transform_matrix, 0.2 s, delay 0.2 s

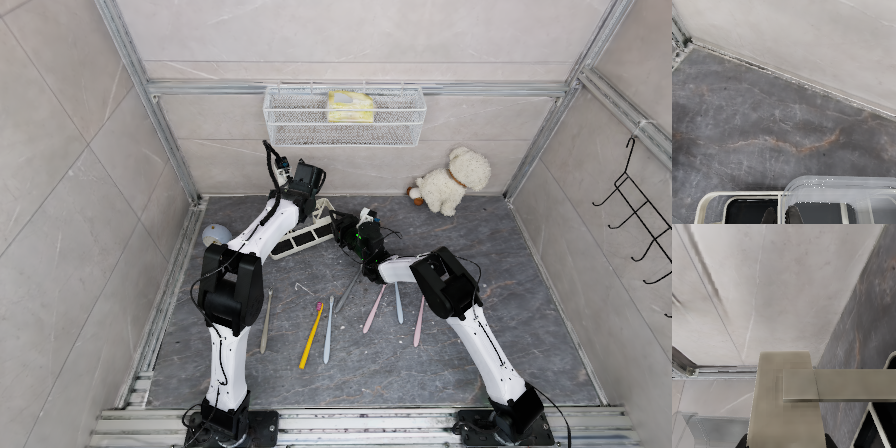R 564 82 99, 81 59 -3, -2 -2 -100, 33. L 548 219 199, 70 37 -61, 44 -90 -4, 2. Camera -122 86 885, 64 -1 -77, -1 -100 1
right matrix: 0.587 -0.023 0.809 0.564 -0.810 -0.017 0.587 0.082 0.000 -1.000 -0.028 0.099; gripper: 0.033
left matrix: 0.564 0.438 0.700 0.548 0.243 -0.898 0.366 0.219 0.789 -0.036 -0.613 0.199; gripper: 0.002

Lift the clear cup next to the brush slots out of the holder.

right matrix: 0.587 -0.023 0.810 0.564 -0.810 -0.018 0.586 0.082 0.001 -1.000 -0.029 0.099; gripper: 0.020
left matrix: 0.522 0.439 0.731 0.542 0.255 -0.899 0.357 0.220 0.814 0.000 -0.581 0.240; gripper: 0.000
